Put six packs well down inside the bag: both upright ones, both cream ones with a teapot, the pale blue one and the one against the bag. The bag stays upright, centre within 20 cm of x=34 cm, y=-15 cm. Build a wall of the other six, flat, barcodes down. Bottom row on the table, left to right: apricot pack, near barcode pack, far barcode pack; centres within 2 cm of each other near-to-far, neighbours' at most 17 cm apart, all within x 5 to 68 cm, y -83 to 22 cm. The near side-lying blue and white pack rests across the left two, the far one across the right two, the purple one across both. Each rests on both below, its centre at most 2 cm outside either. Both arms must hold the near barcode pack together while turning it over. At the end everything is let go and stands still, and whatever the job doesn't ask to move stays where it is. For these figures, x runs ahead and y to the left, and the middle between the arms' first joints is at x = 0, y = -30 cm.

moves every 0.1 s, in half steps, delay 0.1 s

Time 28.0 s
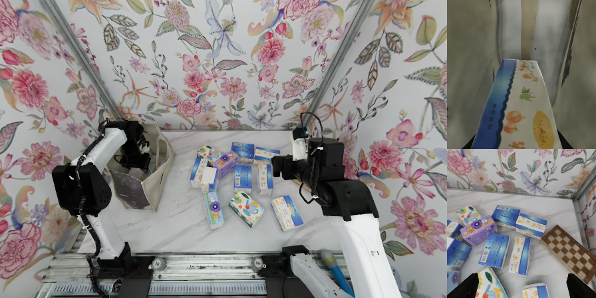C550 R552612336491560580599500511094 L401665352491599490599509494055

L481534462477500506500
L483530458475500505500
L484526456475500505500
L484524456475500505500
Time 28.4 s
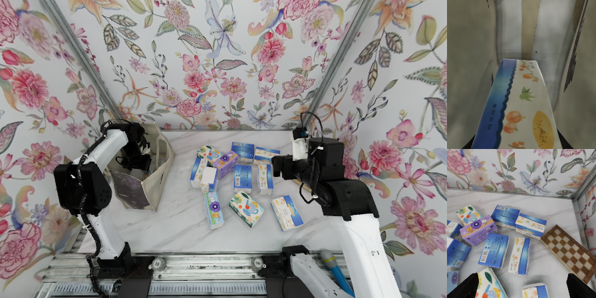C550 R552612336491560580599500511094 L401666353490599491599509494055

L484524456475500505515
L485524454473500505515
L486522457475500505510
L492514467480502504500
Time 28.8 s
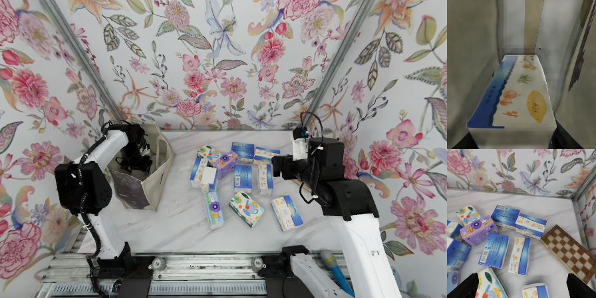C550 R552612336491560580599501511094 L399669351489598486599510494069

L498506477488502501500
L501500489
L500498496
hold
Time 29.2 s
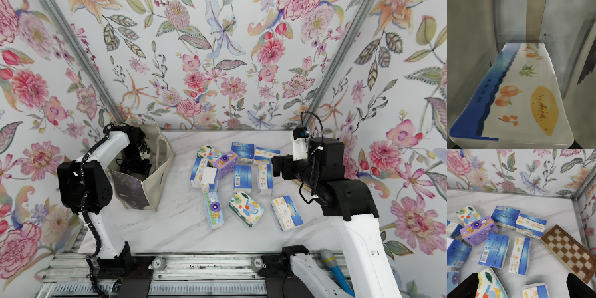C550 R552612336491560580599501511094 L399670348488597480599511492069

hold
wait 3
L502498505500500500506
L503498508498500499506
L501500530
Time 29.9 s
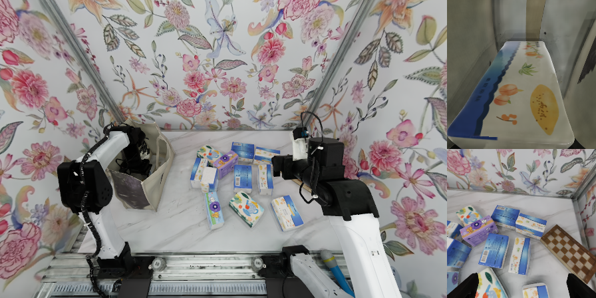C550 R552612336491560580599501511094 L399670347488597480599511492074

L500502549500500496500
L499504551
L500504536502500496500
L504500515
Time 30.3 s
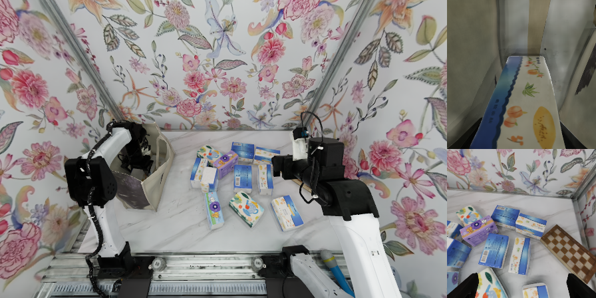C550 R552612336491560580599501511094 L398670354488597480599510492074

L504498509
L505498507501498498494
L504500509502498496494
L504500509502498496487
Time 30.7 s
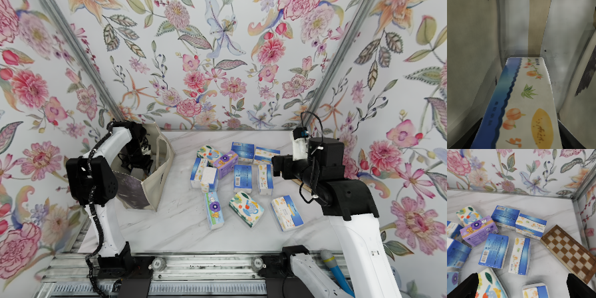C550 R552612336491559580599501511094 L398670354488597480599510492069

L504500509502500496487
L503500508501500498487
L502500505501500498487
L503500504501500498487
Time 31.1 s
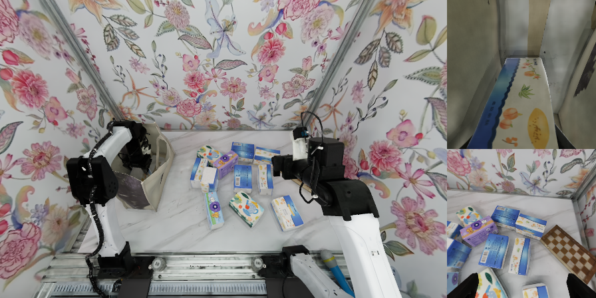C550 R552612336491559580599501511094 L398670355489597480599510492058

L502500501500500500487
L502500501500500500494
L500500500500500500494
L500500500500500500494
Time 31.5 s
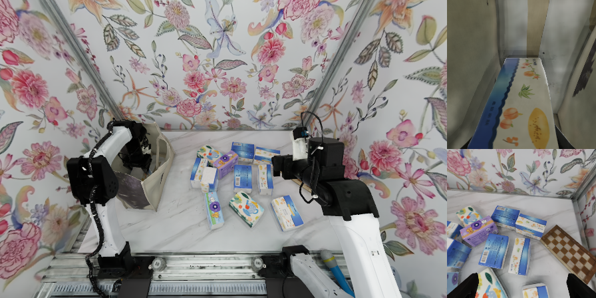C550 R552612336491559580599501511094 L398670355489597480599509492057

L500500500500500500504
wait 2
L500496500
L500492500
L499488493
L499484484502500501500
L498486472
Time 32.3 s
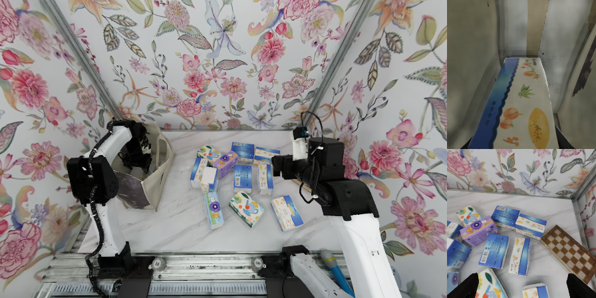C550 R552612336491559580599501511094 L399670355489597480599509492057

L500486460
L500490455
L499496457
L499498470
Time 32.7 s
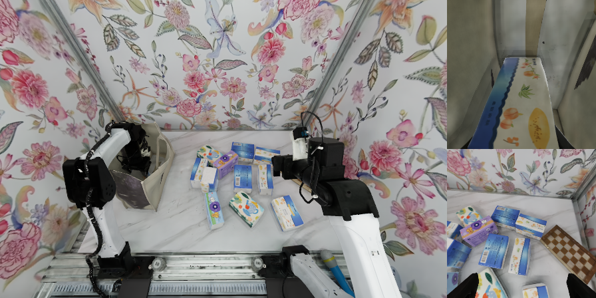C550 R552612336491559580599501511094 L399670350490597479599509492057

L498500481502500501500
L498498490
L497496492
L499496493
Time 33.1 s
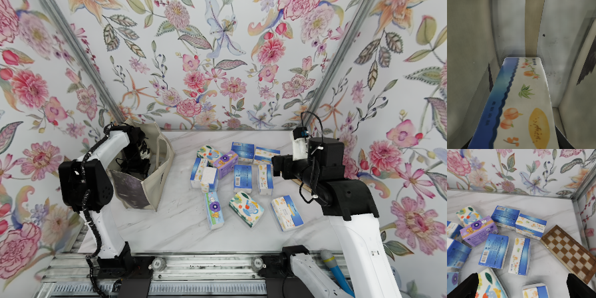C550 R552612336491559580599501511094 L399670348490597479599509492057

L499496493
L499496493502500501515
L499496493502500501515
L498496495502500501510
L497490501
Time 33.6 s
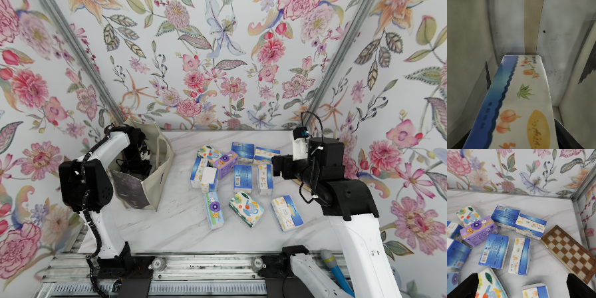C550 R552612336491559580599501511094 L399671347490597477599509492070

L498488504506500501500
L498492504
hold
hold
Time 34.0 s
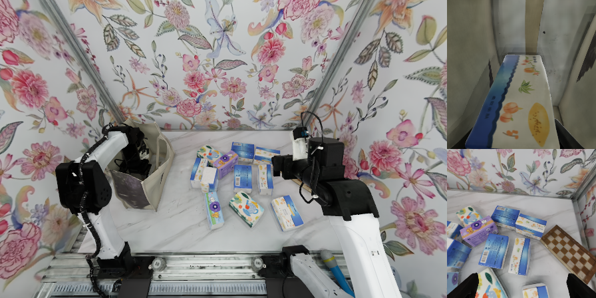C550 R552612336491559580599501511094 L399669347490598481599509492070

L500504500
L500504500
L500504500
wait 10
L501492489494500499500
L503480481489500499500
L504460488494498499500
L505440503498494499500
L516420517512490499500
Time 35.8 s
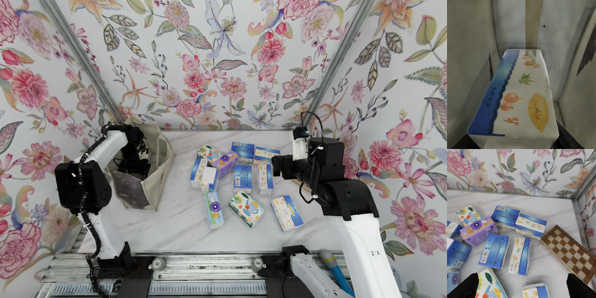C550 R552612336491559580599501511094 L399665347489597480599509492070

L529410519520484501500
L555392512532480498500
L577370507543480495500
L596346501555484487500
